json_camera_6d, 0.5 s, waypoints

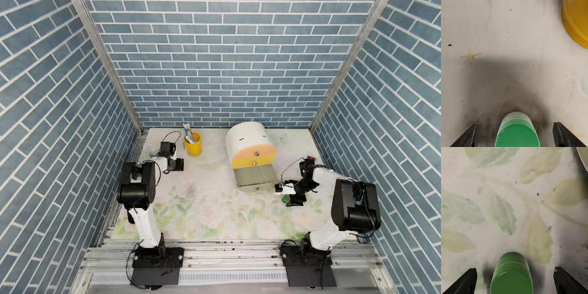R 331 254 904, -34 61 72, -2 -77 64, 70. L -259 105 1029, -1 16 99, 100 0 1, 69. Camera 881, 1 -64 -77
{"right": {"position": [0.331, 0.254, 0.904], "rotation": [-0.941, -0.201, -0.273, -0.020, -0.770, 0.638], "gripper": 0.070}, "left": {"position": [-0.259, 0.105, 1.029], "rotation": [-0.004, -0.988, 0.156, 1.000, -0.002, 0.013], "gripper": 0.069}}

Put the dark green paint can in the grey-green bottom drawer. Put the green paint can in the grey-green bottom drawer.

{"right": {"position": [0.330, 0.257, 0.905], "rotation": [-0.938, -0.212, -0.273, -0.013, -0.768, 0.640], "gripper": 0.030}, "left": {"position": [-0.259, 0.104, 1.029], "rotation": [-0.008, -0.988, 0.152, 1.000, -0.006, 0.014], "gripper": 0.029}}
